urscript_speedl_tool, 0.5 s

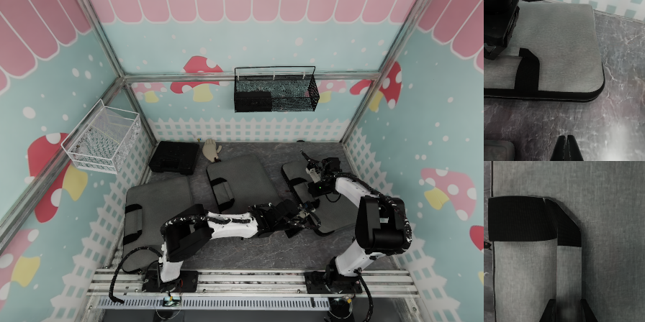R 333 820 493, -13 92 38, 95 0 32, 18. L 236 768 321, 76 58 29, 36 0 -93, 0. Camera 883, 0 77 63, 100 0 0

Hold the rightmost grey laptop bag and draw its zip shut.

speedl(in_tool([0.012, 0.003, -0.030, 0.01, 0.00, 0.00]), a=5) # right
rq_move(139) # right
speedl(in_tool([0.006, 0.004, 0.037, 0.01, 0.00, 0.00]), a=5) # left
rq_move(255) # left
